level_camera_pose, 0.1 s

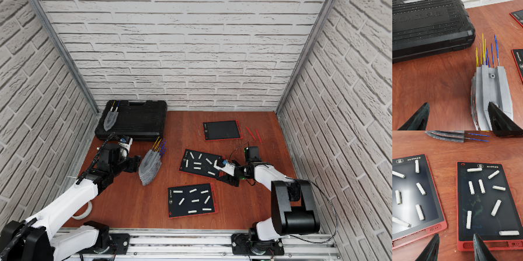R 116 832 408, -73 64 24, 24 -8 97, 39. L -285 759 459, 15 64 75, 97 3 -22, 70. Camera 910, 1 78 63, 100 -1 0
R529708352427564524524492597039 L429690365515564575597503478070

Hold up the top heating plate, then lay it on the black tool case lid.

R524708345423563504503498600036 L434687362518565574597502475067
